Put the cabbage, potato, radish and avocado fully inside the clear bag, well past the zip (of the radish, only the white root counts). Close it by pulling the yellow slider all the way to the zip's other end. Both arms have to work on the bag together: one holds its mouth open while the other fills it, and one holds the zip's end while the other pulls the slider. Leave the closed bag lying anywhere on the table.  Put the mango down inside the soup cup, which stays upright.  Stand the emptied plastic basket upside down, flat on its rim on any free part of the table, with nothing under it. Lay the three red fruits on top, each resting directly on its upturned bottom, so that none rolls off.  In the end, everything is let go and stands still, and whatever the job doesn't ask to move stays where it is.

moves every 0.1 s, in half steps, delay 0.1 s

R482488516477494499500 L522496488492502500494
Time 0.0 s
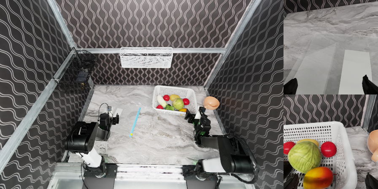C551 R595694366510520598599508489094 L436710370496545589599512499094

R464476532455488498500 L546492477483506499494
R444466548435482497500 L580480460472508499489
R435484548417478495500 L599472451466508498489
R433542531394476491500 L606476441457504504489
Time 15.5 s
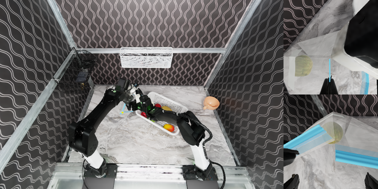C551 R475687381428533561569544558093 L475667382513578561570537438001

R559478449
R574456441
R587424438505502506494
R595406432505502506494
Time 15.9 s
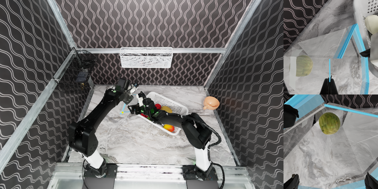C551 R482689373429538559570544556092 L475667382513578562570537438001

R593374456504504502489
R586352487502504496489
R608388524492504483489 L500492500503500503499
R632434545483502469492 L499482499504500507499
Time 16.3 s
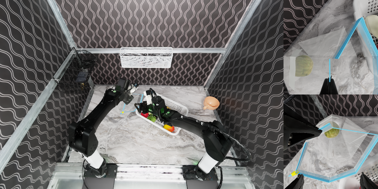C551 R494669368430536562571544555078 L475667382513578562570537438001

R658490549474498459495 L501474499507500510499
R665526542467496455500 L500466497511500512499
R653554531464490457500 L497468497509500513499
R640580527461486460500 L492468497509500513499
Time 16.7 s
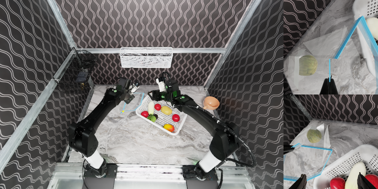C551 R519660382441550564581536547072 L476664381512576564568541439001

R624618520462484467500 L490474498508498512499
R614636515464484473500 L490484498505498509499
R593644507470484482500 L490492498503498506499
R577638508476484489500 L492494500
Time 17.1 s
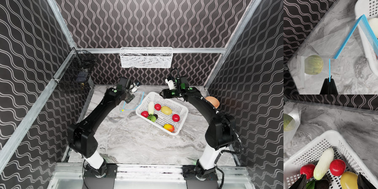C551 R541676390451569553586530541072 L476661381510574566566545440001

R558618507483484494500 L492496500
R545604502487484498500 L492496500
R524564497494486500500 L493496501
R510530493500488503500 L494496500
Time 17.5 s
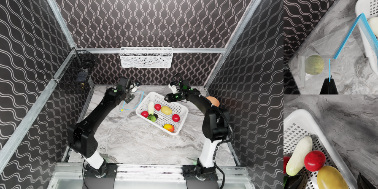C551 R552696393453577543587530540072 L476661381508574566566546440001

R500508492503490503500 L497496500
R498502491501492504500
R496504490501494504500
R499504490500494503500
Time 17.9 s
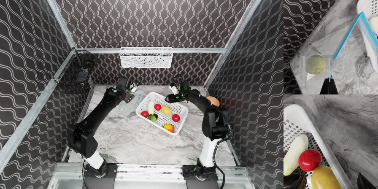C551 R552697393452577543586530542072 L475660381508574567566546441001

R499504490500494503500
R499498493
R502496496
R503496497
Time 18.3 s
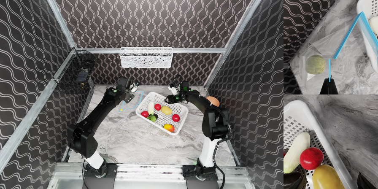C551 R552698392450576541584531544072 L475660381508574567566546441001

R503496497
R501496499
R501494499
R501494499
R504466496
R505438493
R519420467492518500477
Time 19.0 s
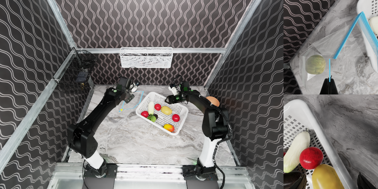C551 R552697391450577540584531544072 L475660381508574567566546441001

R530406443486532496477
R545438410476554495487
R556480389466570493500
R566528373459584491500
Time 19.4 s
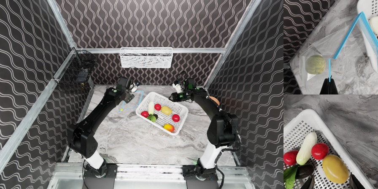C551 R557683381458578546590533528049 L475660381508574567566546441001

R568544376460590488500
R567540377468592486500
R568528379475594485500
R569528394484590485500
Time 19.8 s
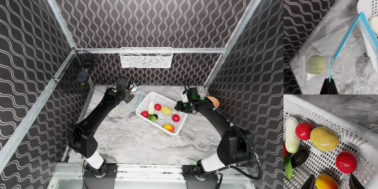C551 R565688362476587544595531490049 L475660381508574567566546441001

R567534407488584484500
R554550446492566485500
R542562478494548487500
R531564510496532490500
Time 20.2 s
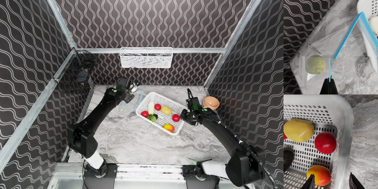C551 R572694347496591542586524455049 L475660381508574567566546441001

R520562531500520492500
R514544533503514492500
R513524526505510493500
R512508519505508493500
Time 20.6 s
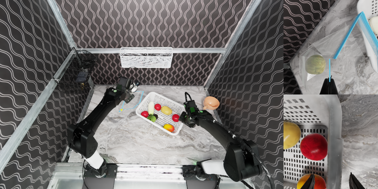C551 R573701348499591541584523451049 L475660381508574567566546441001

R512504513503508492500
R512506510500508492460
R512508508500508492460
R512508508500508494471
